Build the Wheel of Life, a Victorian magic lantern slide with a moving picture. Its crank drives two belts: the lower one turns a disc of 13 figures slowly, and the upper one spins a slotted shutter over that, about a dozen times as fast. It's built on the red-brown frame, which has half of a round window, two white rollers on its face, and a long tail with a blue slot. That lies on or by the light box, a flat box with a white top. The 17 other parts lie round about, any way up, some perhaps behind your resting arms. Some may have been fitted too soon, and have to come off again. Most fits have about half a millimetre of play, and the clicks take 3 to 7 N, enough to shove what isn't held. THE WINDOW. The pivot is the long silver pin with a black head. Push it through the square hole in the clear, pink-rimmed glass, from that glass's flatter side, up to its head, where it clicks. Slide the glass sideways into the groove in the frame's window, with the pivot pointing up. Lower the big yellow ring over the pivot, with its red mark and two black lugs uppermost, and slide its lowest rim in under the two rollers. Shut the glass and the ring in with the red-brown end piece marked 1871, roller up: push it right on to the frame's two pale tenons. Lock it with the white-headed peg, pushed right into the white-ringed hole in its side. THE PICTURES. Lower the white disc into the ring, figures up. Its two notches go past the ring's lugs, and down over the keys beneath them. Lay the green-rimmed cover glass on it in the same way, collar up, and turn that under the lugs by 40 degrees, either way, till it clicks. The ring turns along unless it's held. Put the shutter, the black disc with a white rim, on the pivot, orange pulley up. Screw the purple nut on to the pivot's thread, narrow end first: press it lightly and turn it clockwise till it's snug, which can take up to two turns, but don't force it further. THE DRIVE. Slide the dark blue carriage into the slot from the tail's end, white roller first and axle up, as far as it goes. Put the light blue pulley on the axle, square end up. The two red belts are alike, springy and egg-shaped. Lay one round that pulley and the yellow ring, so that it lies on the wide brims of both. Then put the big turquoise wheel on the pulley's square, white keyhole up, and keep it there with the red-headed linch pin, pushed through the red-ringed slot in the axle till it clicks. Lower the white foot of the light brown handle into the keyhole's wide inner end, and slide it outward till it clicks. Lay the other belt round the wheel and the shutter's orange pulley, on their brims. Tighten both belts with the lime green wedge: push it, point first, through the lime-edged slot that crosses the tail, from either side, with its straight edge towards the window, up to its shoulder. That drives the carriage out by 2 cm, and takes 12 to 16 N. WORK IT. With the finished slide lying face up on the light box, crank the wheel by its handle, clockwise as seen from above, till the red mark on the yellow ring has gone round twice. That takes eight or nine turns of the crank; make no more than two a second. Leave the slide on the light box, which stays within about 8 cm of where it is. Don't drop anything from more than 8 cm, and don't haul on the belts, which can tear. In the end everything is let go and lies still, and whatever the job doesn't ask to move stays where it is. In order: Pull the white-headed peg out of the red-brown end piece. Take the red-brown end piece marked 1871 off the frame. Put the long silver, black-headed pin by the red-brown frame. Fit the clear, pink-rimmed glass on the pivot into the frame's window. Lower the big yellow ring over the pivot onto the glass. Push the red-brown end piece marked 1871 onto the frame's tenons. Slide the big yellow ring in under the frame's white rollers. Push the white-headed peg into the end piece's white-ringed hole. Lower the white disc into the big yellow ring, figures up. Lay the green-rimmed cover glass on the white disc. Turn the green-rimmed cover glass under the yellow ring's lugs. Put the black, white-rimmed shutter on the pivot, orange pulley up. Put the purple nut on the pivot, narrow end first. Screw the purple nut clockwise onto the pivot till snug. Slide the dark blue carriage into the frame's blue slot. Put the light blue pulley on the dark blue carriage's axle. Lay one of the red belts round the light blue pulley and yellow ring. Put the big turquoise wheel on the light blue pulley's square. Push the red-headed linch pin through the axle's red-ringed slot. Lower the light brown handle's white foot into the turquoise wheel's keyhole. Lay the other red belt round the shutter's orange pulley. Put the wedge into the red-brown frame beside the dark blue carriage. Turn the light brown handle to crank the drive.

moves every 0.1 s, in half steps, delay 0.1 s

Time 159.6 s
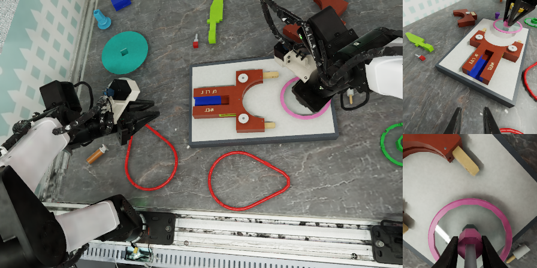C569 R528665325478595523571499570028 L445652318577548542547502412022

R502524496
R502526496496500498490
R504526496
R502520498
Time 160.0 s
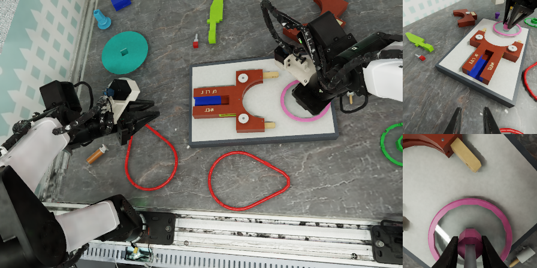C569 R528667324478595523571499570028 L445652318577548542547502412022

R502518498
R502518498
R502518498
R502518498
R502518498
R502518498
R502518498
R502504498500502500490
R500490500502504502490
R480490501
R458490505502504504490
R442490506502502504490
R439492512502502506490
